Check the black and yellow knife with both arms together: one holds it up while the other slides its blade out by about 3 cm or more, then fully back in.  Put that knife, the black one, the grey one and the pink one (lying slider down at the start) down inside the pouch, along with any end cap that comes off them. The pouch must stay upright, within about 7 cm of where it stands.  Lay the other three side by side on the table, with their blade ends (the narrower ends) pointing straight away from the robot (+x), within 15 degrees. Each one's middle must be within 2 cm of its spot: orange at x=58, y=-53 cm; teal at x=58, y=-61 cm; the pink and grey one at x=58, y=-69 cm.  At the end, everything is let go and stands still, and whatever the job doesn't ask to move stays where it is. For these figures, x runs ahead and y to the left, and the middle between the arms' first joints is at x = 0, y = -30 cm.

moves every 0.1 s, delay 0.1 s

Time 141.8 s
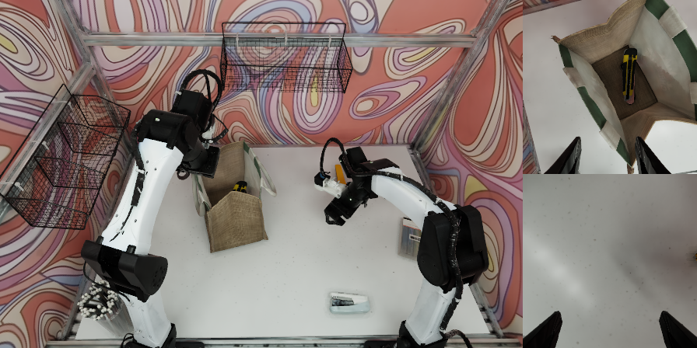C551 R557699374481597515565502576092 L462646375505591541597504478049

L500496501
L500496500
L500496500
L500497499
L500497499
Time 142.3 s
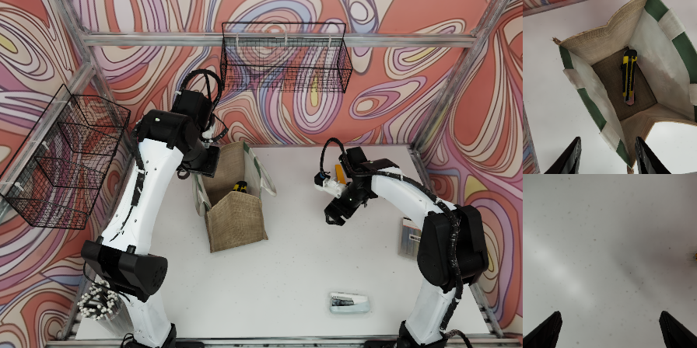C551 R557699374481597515565502576092 L462646375505591541597504478049

L500497499
hold
hold
hold
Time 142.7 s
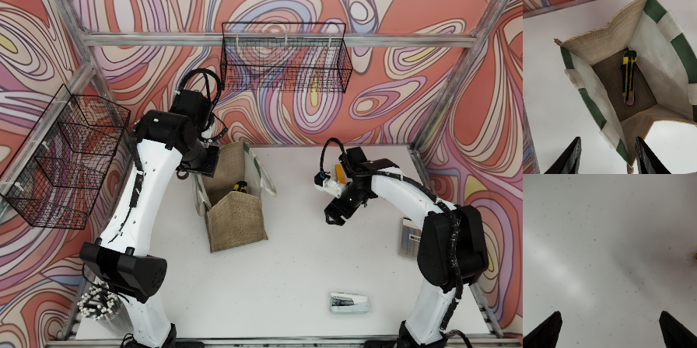C551 R557699374481597515565502576092 L462645375506590542597504478049

hold
hold
hold
hold
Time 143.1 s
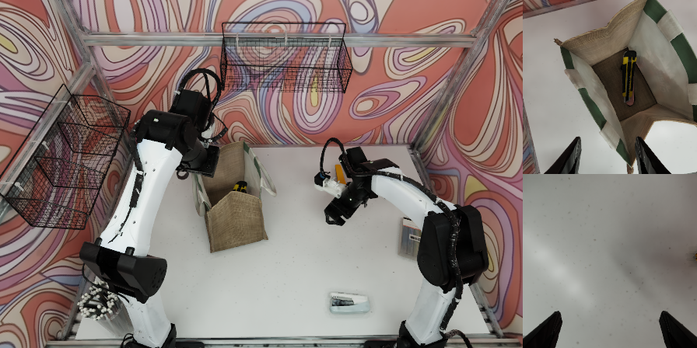C551 R557699374481597515565502576092 L462645375506590542597504478049

done
